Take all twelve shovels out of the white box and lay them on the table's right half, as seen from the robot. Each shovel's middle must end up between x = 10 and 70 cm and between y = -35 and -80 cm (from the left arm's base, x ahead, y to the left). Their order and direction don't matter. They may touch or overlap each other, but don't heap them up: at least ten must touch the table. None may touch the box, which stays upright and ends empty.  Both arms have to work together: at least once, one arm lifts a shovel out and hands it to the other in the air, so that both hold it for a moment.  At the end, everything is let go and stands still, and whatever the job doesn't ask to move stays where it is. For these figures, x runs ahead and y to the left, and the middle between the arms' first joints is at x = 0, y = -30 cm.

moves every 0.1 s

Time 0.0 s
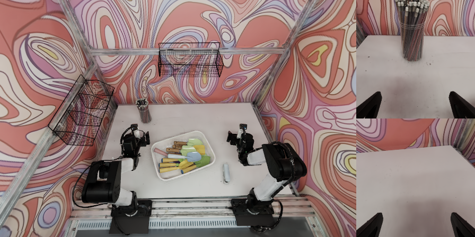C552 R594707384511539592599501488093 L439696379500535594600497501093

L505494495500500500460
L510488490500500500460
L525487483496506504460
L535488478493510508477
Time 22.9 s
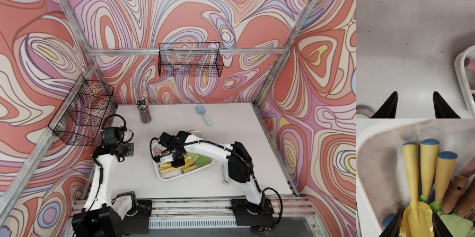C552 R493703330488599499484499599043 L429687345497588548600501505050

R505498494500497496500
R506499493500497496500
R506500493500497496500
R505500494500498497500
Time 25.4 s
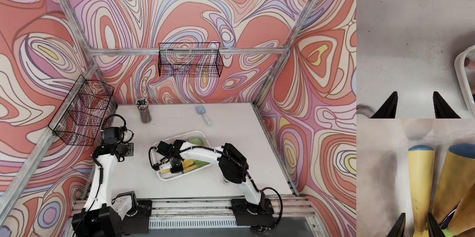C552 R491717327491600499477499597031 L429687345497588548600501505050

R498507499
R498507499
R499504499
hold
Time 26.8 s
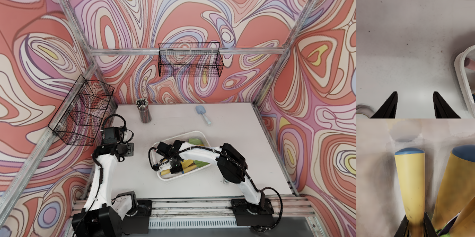C552 R491717327492600498477500597019 L429687345497588548600501505050

R501455513
R513445524
R528442531
R554453541500502498490
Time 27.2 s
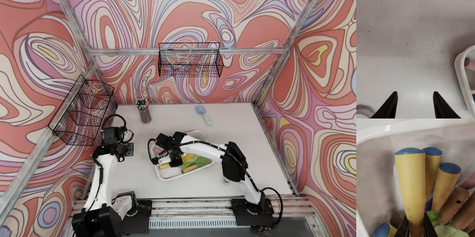C552 R492705333491600498476500597019 L429687345497588548600501505050

R570459546
R579467545502501501490
R580475543503499502490
R577483542504498503490
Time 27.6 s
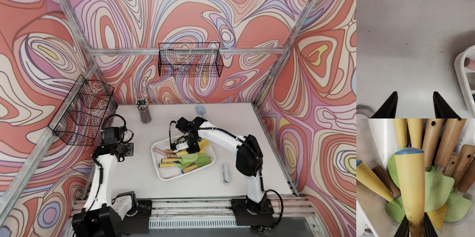C552 R517699348493600498482501598019 L429687345497588548600501505050

R573487543504497504490
R570488545505497504490
R570487546506496504490
R570487545507496504490
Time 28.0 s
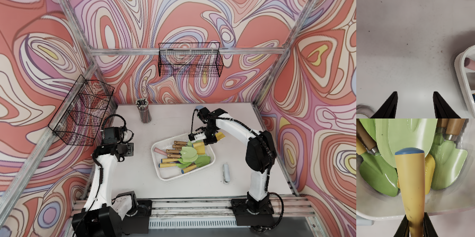C552 R541700362492600498484501599019 L429687345497588548600501505050

R571487544507495503490
R572486543506495503490
R572486543506495502490
R572488545506495502490
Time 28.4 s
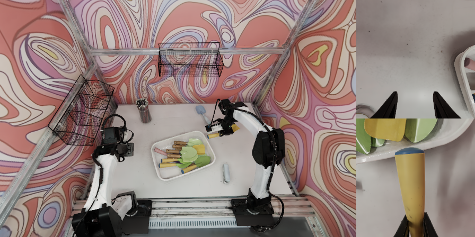C552 R565697376490599504486495599019 L429687345497588548600501505050

R572494543504495501490
R573499540501495500490
R573499539501496500490
R568508535501496500490
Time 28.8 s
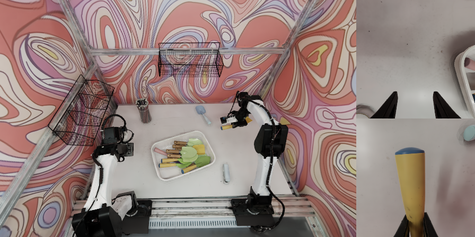C552 R589699392489599508486491599019 L429687345497588548600501505050

R563518529500496500490
R546532518499496501490
R533540512499497501490
R518539506
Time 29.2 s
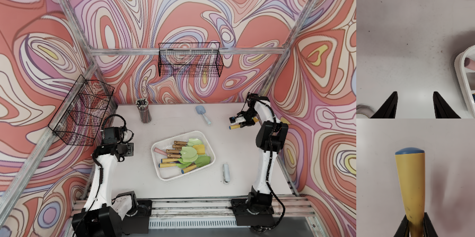C552 R604710397489599506485493599019 L429687345497588548600501505050

R512535506
R507528506503499500490
R506521507503499500490
R505511506503500500490
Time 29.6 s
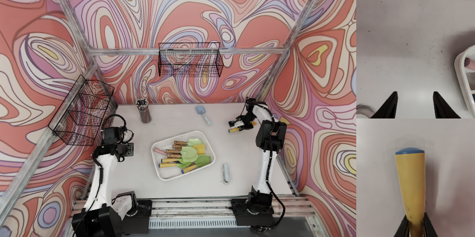C552 R605719398489599506483492598019 L429687345497588548600501505050

R506505505
R505502502
R505501501
R504501500
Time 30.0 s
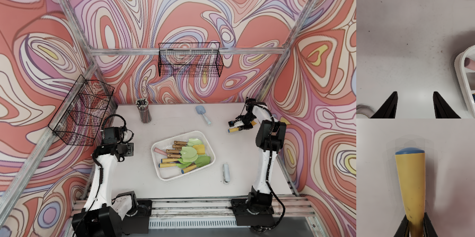C552 R605719399489599508483490598019 L429687345497588548600501505050

R504501499
R504501499
R504501499
R504501499
R503501499
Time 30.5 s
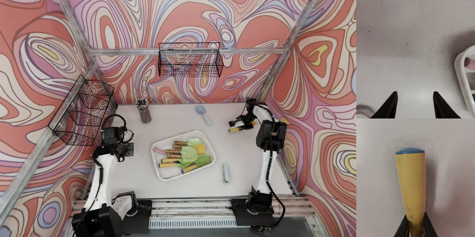C552 R606719399489599508483490598019 L429687345497588548600501505050

hold
hold
hold
R499499500500500500514
R499499500500500500513
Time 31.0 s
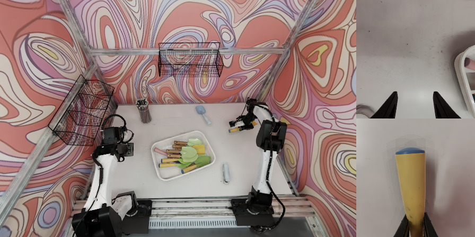C552 R606720399489599508483491598025 L429687345497588548600501505050

R499489499500500500511
R498480498
R492461494
R485444491
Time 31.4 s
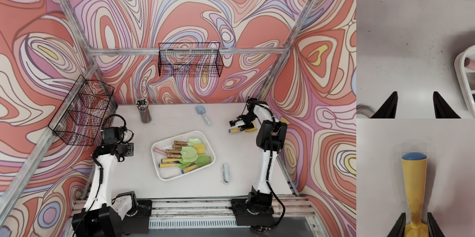C552 R606717398488599506483492598030 L429687345497588548600501505050

R465435482500501501500
R445429474500502501500
R425439467500503501500
R415455462499504502500
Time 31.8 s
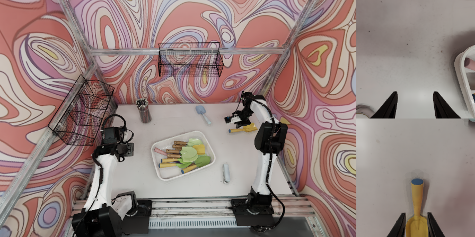C552 R589701392488599506482492598030 L429687345497588548600501505050

R415475459497505502500
R419484463497507502500
R421486466498509502500
R420483470501509503500
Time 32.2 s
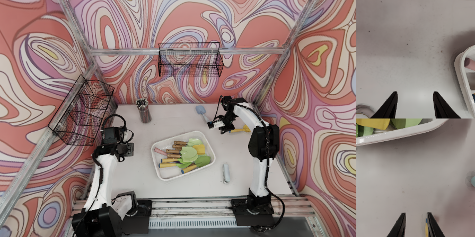C552 R562700380487599498481499598030 L429687345497588548600501505050

R420480471502510503500
R419478471503510504500
R419479471502510504500
R419479471502510504500
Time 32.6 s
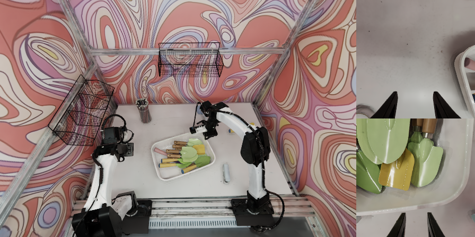C552 R536698369487599498484500599030 L429687345497588548600501505050

R418478473502510505500
R418484472500510504500
R426498472497510503500
R433506472496509501500
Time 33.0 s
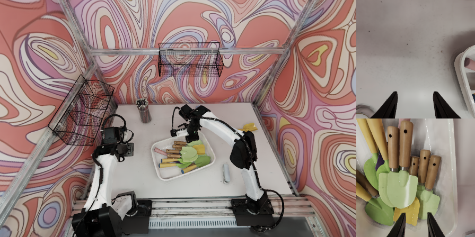C552 R509694361482598500487497599031 L429687345497588548600501505050

R447511476496509501500
R456511482498508501500
R470510488499507502500
R477507494501506502500
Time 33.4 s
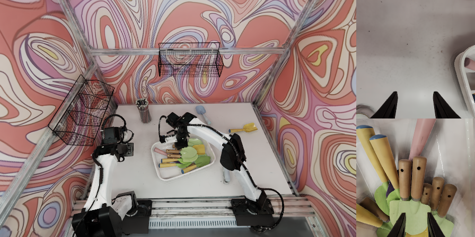C552 R497700354484599497491502600031 L429687345497588548600501505050

R484501499502504503500
R488498502502503503500
R490497502502502503500
R491497502502502503500
